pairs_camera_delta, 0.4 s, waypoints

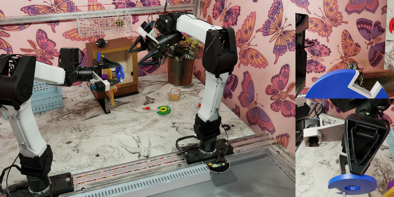R -45 -160 1018, -87 49 -12, -45 -63 64, 87. L -123 -97 1041, 96 -4 28, -13 83 54, 71. Camera 715, 0 -86 -51

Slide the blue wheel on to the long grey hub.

R: position x=+0 y=+0 z=+0 rotation rx=-0.6 ry=+0.1 rz=+0.3 grip=+1 | L: position x=+7 y=-26 z=-30 rotation rx=+9.6 ry=+5.1 rz=-2.9 grip=-41
